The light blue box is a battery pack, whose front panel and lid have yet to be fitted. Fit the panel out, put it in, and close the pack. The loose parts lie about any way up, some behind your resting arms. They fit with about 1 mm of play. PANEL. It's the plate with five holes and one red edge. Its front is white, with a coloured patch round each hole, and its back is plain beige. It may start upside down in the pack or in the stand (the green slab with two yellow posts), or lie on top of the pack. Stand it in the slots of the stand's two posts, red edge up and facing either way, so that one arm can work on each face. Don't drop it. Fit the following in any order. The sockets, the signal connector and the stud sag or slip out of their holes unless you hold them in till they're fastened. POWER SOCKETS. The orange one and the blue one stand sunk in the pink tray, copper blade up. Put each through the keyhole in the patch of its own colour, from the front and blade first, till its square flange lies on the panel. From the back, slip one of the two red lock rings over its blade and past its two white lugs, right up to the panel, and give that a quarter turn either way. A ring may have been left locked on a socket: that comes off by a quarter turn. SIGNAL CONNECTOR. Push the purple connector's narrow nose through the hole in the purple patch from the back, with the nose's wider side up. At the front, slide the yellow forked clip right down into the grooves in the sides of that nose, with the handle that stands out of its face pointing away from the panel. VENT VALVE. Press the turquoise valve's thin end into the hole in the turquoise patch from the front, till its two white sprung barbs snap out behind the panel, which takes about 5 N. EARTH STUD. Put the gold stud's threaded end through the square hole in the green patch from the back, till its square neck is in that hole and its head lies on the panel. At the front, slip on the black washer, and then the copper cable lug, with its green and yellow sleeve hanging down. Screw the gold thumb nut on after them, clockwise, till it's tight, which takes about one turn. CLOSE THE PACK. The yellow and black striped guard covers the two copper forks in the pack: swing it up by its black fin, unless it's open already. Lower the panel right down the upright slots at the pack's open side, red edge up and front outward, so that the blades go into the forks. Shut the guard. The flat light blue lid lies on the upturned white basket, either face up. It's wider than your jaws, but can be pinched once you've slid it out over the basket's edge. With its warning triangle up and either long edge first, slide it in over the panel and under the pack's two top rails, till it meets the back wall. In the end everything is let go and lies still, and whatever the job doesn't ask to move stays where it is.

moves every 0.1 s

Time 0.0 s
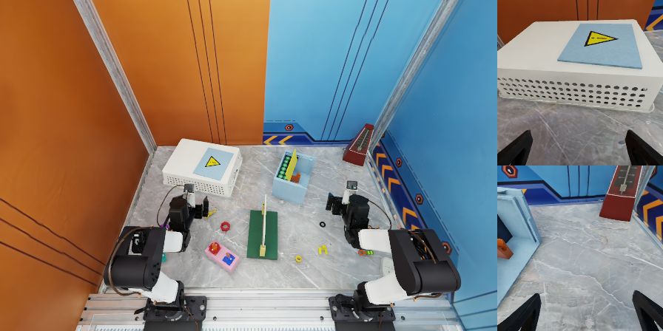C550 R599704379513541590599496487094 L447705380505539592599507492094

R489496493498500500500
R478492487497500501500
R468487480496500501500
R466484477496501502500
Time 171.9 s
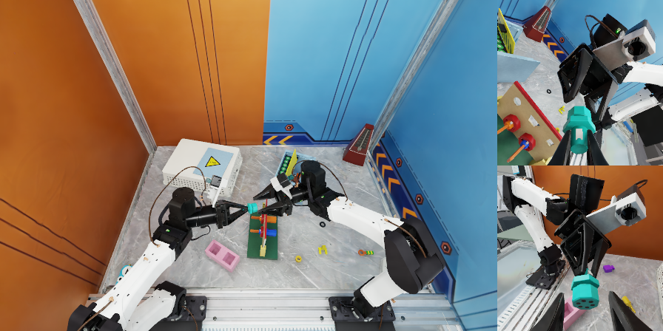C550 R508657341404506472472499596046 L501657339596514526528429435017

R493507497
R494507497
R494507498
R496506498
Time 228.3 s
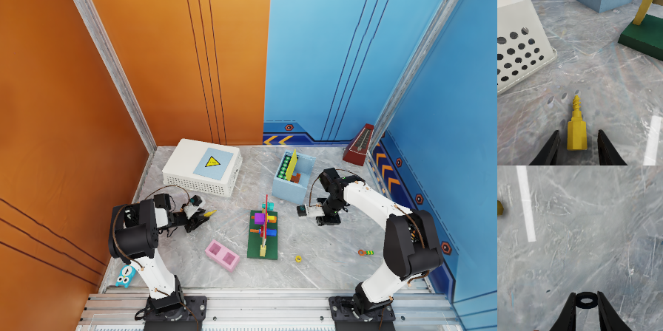C550 R570708351482598499496500600024 L458721367574553542551498414039

R461490485500501531490 L501509504500497502500
R461489486500501531490 L499507502500497503500
R460488486501502532490 L497506501500497503500
R460486487501502532490 L497506500500497503500
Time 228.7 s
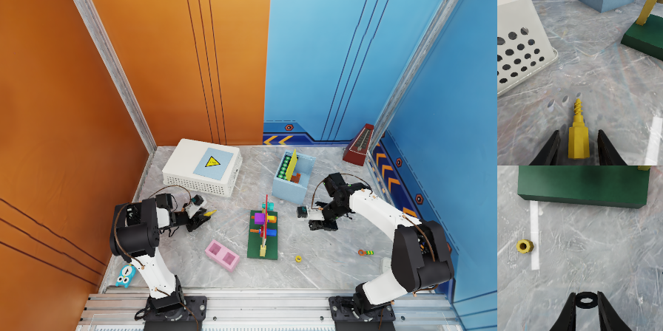C550 R562706346460592499497500600024 L459721368573553543552498415039

R460485488501502532490 L497506499500497502500
R460483489501502533490 L497506498500498502500
R460483489500502533490 L498504499
R461481489500502533490 L498502501500499502461
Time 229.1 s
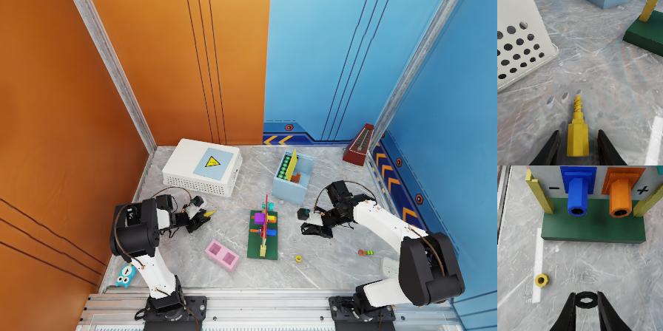C550 R552703341436577500500500600024 L459722367572554544553498415039

R461479490501502533490 L498501501500499501461
R460478490502502533490 L499501500500500500482
R459477489502501534490 L499501499500500500482
R462476491502501533490 L500501499500500500482
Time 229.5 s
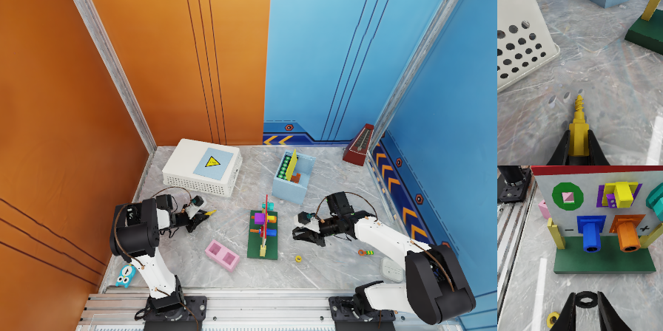C550 R542700335416554503505502600024 L458723368571554545554499416018

R464474494503501531490
R468472496504500529490 L500488499
R471471498505500527490 L500475499
R475471498506500524490 L506463494499503500490
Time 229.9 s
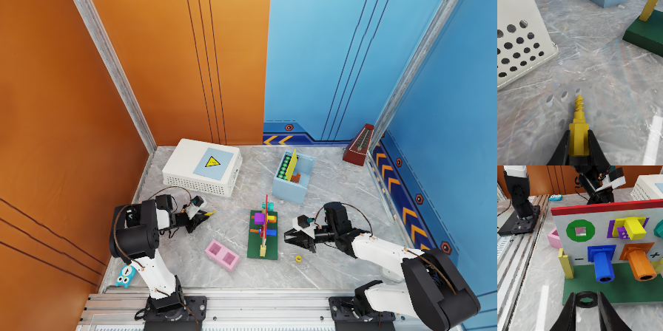C550 R534697332406534505507504600024 L459721367571555544554497416018

R477473498506500523490 L512452492501506501490
R483478499505499517490 L511462495502505500490
R490481501505499512490 L519472486501509500490
R494482502506499508490 L525480478499512500490
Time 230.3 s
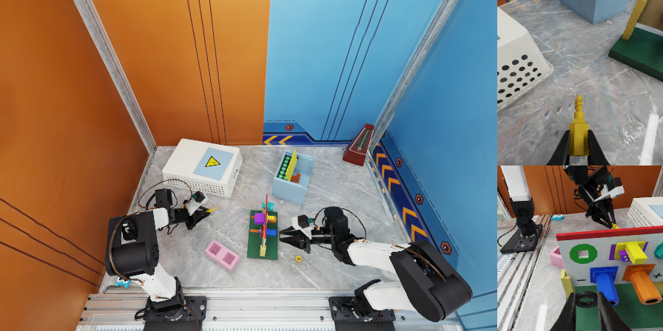C550 R530694332402521507508504600024 L462712364573555540549498413018

R496488499505499506490 L533477473500516501490
R497493498503498504490 L524477481503512500490
R498495497503498503490 L523476481503512500490
R498498497502498502490 L525476480503513500490
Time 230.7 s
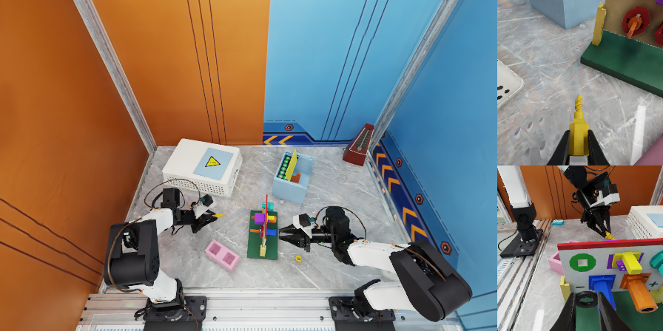C550 R529691332402518507508502600024 L470708358576557531539497408018

R499499497 L531473475503516500490
L524475482504513500490
L523474483504512500490
L525474481503513500490
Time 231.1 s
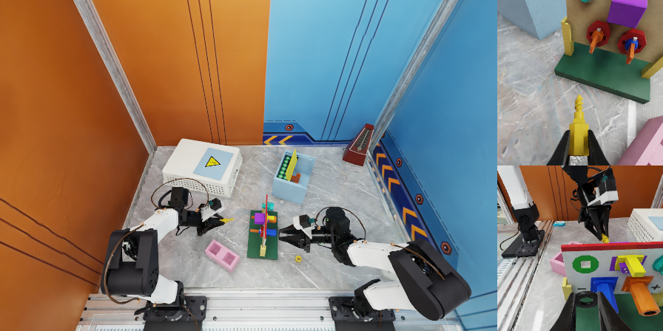C550 R529691331402516506506501600024 L479704350580558519525497403018

L531471476504515500490
L523475483504511499490
L521476483503511499490
L521477483503511500490
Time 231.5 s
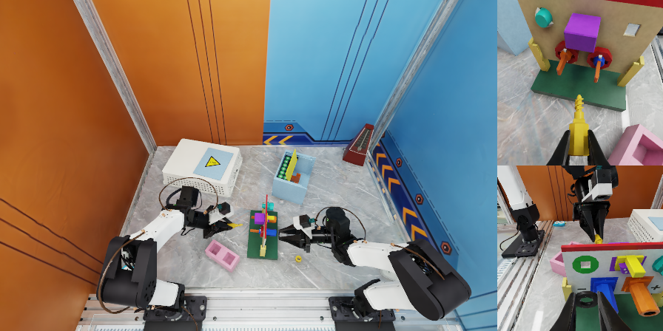C550 R529691331402516506506501600024 L487699343581558508512498401018

L525475482503512500490
L523475483504511499490
L514479490503507499490
L510481492503505499490
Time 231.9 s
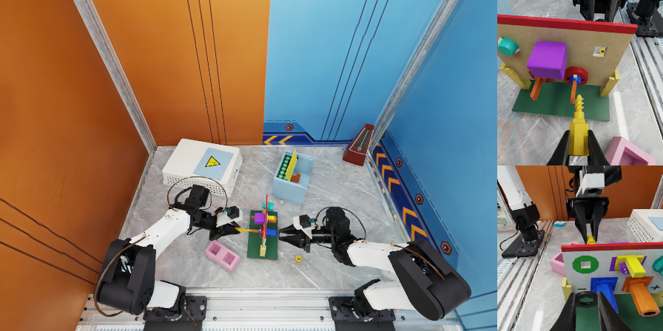C550 R529691331402516506506501600024 L494696338581558500501498400018

L510482493503505499490
L511481493503505499490
L510481494503505499490
L508482496503503498490
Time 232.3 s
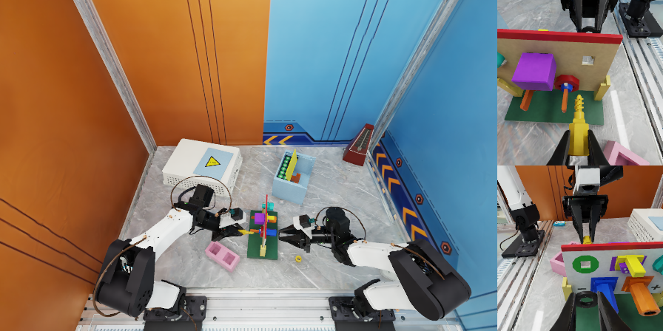C550 R529691331402516506506501600024 L496695335581559496496498400018

L508482496503503498490
L508482496503503498490
L509482496503503498490
L506483498503502498490
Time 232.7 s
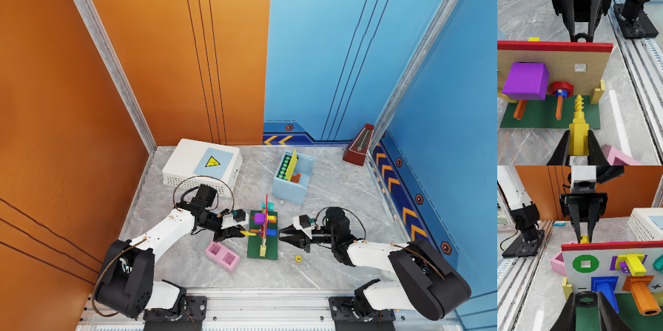C550 R529691331402517506506501600024 L498694334580559493493499400018

L504484500503501498490
L502484501503501498490
L502484501503501498490
L502484501503501498490
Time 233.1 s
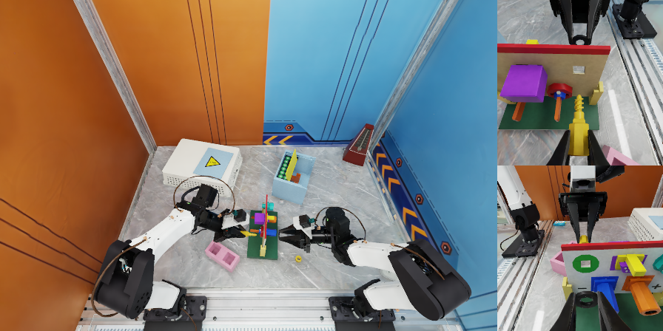C550 R529691331402517506506501600024 L499693333580559493492499400018

L502485501503501498490
L502488501503500498490
L502493500
L501497499
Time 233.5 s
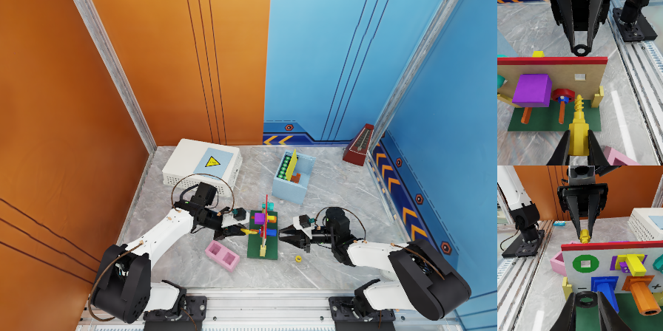C550 R529691331402517506506501600024 L499690334581558495492502400018

hold
hold
hold
R500499501 L504500499
R500498502 L507500499
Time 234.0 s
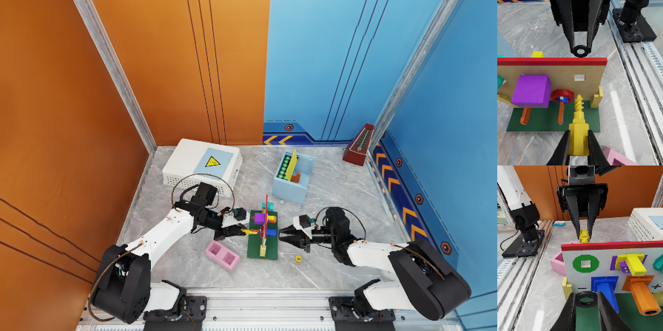C550 R529691331402517506506502600024 L500690333581558494492501400018

R500499502 L510500499
R500498502 L511501500
R500498502 L508501502
R500497502 L507502503
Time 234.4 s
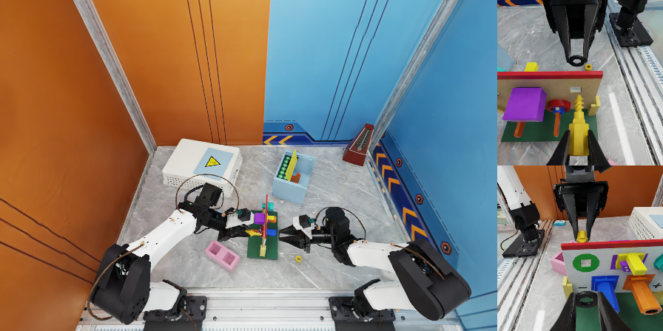C550 R529691331402517506506502600024 L503689332582557493491500400018

R500497502 L506504504
R500497502 L506504503
R500497502 L506505503
R499497502 L505506503
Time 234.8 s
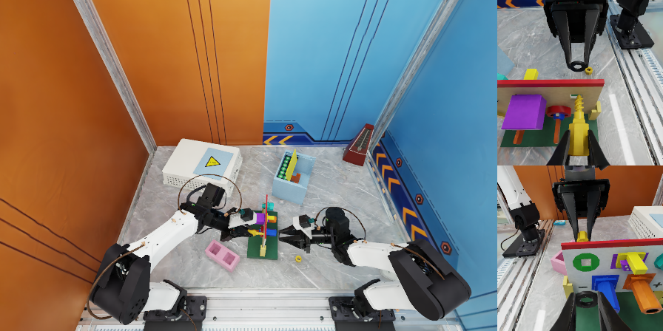C550 R529692331402517506506503600024 L505689332582557493491500400018

R499497501 L505506503
R499497501 L506506503
R500498501 L505505503
L503505503
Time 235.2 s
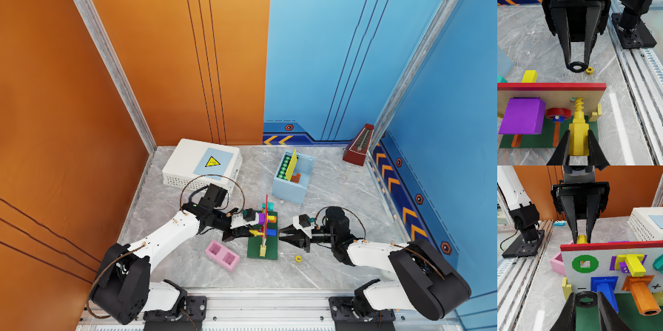C550 R529691331402517506506502600024 L506689332581559494492500400018

L502505503
L502504503
L502505503
L502505503
L502504503
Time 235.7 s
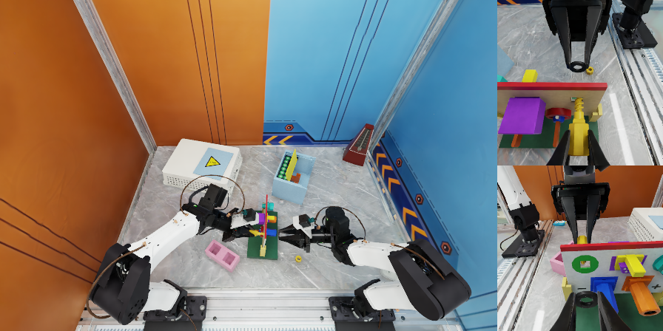C550 R529691332402517506506502600024 L506690332581558494492501400018

L502503503
L501503502
L500503500
L499502499
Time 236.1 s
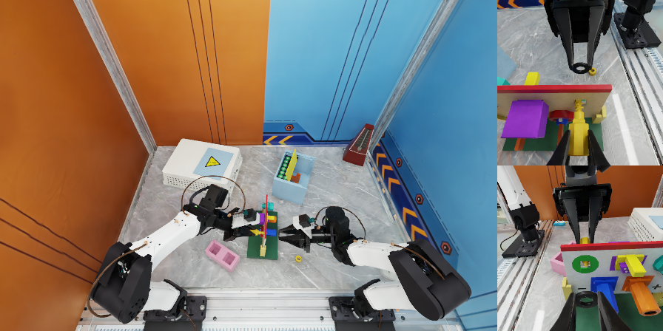C550 R529691331402517506506502600024 L507690333581558495492503400018

L498502499
L498502499
L498501499
L499501498
L499501498
L499501498
L499501498
L499501498
hold
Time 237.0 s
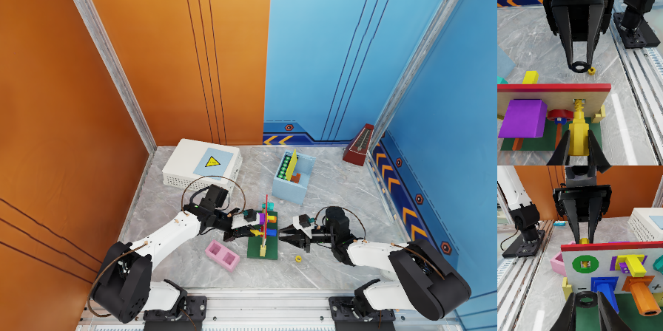C550 R529691331402517506506502600024 L507690333581558494492502400018

hold
hold
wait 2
L504500500
L507500500
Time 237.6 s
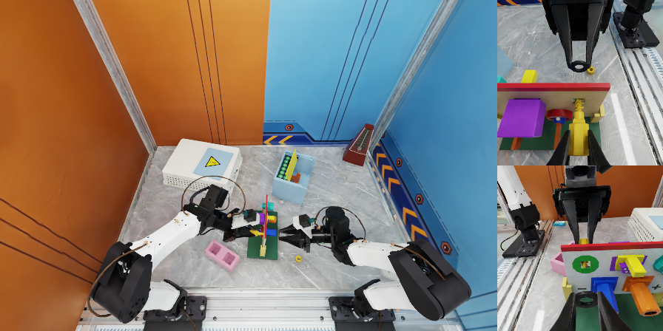C550 R529691331402517506506502600024 L507690332581558494492501400018

L510500501
L512500501
L512500501
L511500502
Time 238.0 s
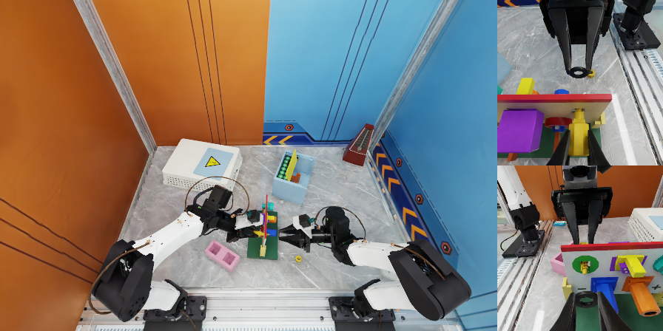C550 R529691331402517506506502600024 L510691332581558494491502400018

L509500502
L509500502
L512500502
L512500502
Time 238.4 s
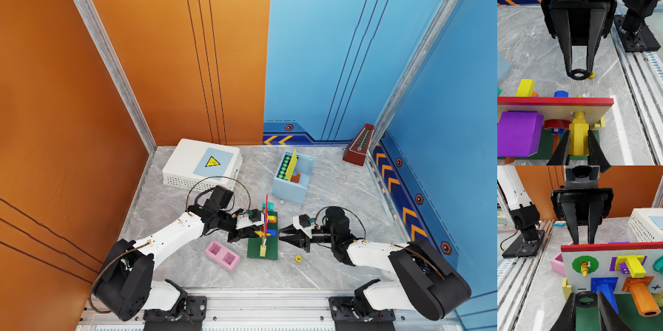C550 R529691331402517506506501600024 L511691332581558494492500400018

L512500502
L507500503
L504500502
L504500502
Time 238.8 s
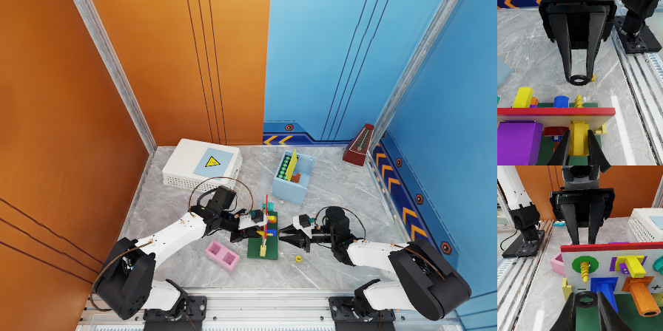C550 R529691331402517506506501600024 L513691332581558494492501400018

L504500502
L503500502
L501500502
L501500502
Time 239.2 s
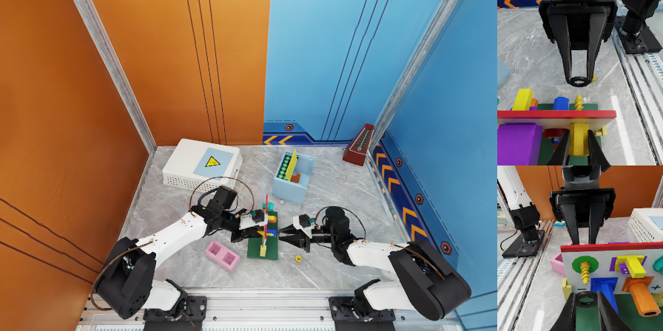C550 R529691331402517506506501600024 L513691332581558494492501400018

L501500502
L501500502
L501500502
L501500502
L501500502
L501500502
L501500502
L501500502
R496500500 L501500502
R493499500 L501500502
R494500502 L501500502
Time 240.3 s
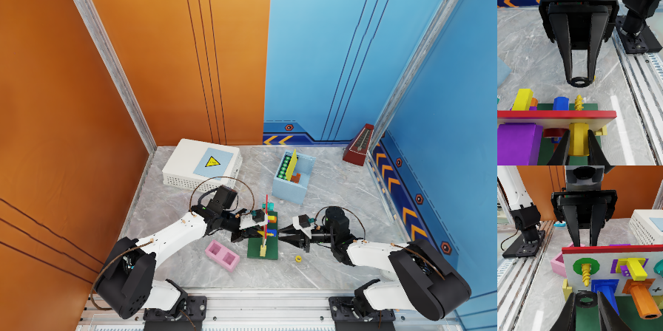C550 R528690331401516505505500600024 L513691332581558494492501400018

R493501503 L501500502
R492502504 L501500502
R491504503498502499490 L501500502
R491505504497502499490 L501500502
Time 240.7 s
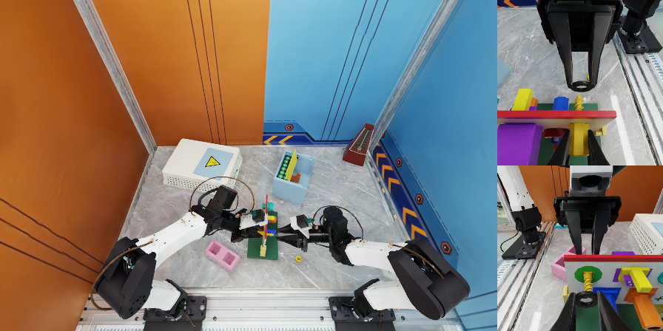C550 R526689331401515504504498600024 L513691332581558494492501400018

R495506505497503499490 L501500502
R497505505497503499490 L501500502
R498505504497503499490 L501500502
R498505503497502499490 L501500502
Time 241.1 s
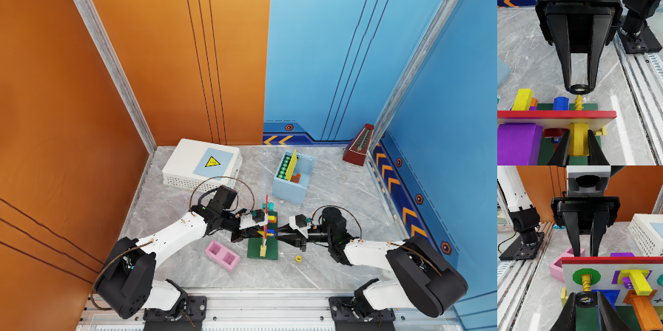C550 R525689331401515505505498600024 L513691332581558494492500400018

R498506502497502498490 L501500502
R499506502497502498490 L501500502
R499505502497501498490 L501500502
R500505502497501499490 L501500502
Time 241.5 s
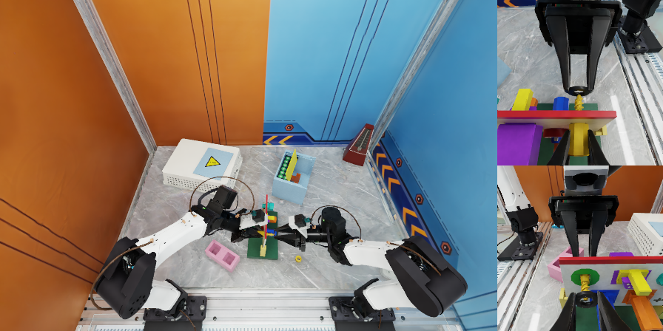C550 R525690332401516506506498600024 L513691332581558494492500400018

R500504501497500499490 L501500502
R500503500 L501500502
L501500502
L501500502
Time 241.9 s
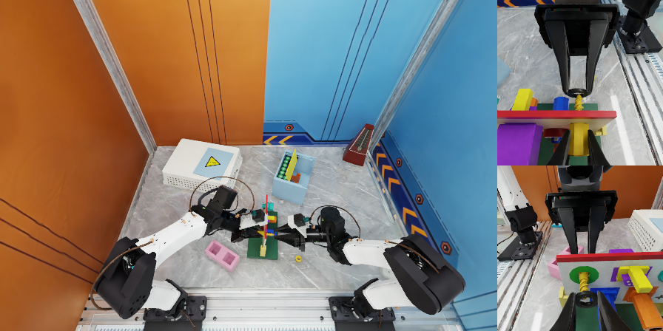C550 R525691332402517506507501600024 L513691332581558494492500400018

L501500502
R498500499 L501500502
R497500498 L501500502
R495500498 L501500502
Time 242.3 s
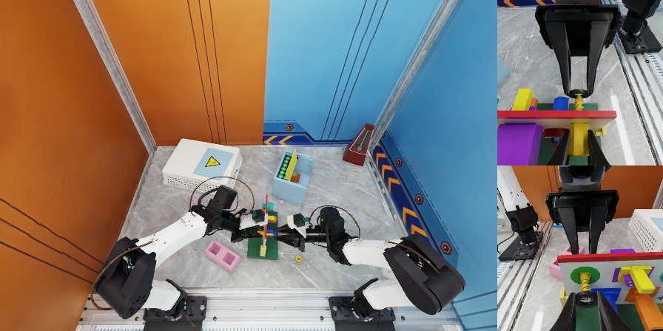C550 R524691332402517506506501600024 L513691332581558494492500400018

R495500500 L501500502
R496499501 L501500502
R498498502 L501500502
R499497501 L501500502
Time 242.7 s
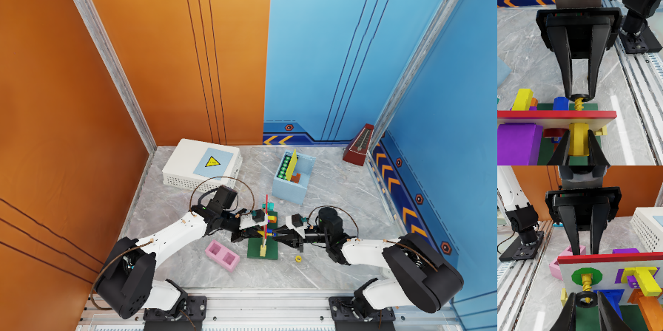C550 R523691332402518506506502600024 L513691332581558494492500400018

R499497501 L501500502
R499497501 L501500502
R499497501 L501500502
R499497501 L501500502
L501500502
